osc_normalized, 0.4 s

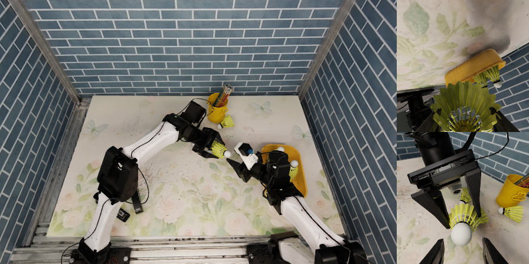R 305 -168 169, 69 66 -31, 72 -69 13, 43. L 355 -118 137, -13 -75 -65, 79 -47 39, 55. Camera -107 -22 926, 57 -2 -82, -2 -100 1

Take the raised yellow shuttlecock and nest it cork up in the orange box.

[0.007, 0.021, -0.050, -0.002, 0.006, -0.005, 0.06, 0.003, 0.002, 0.008, 0.000, 0.000, 0.000, -0.04]
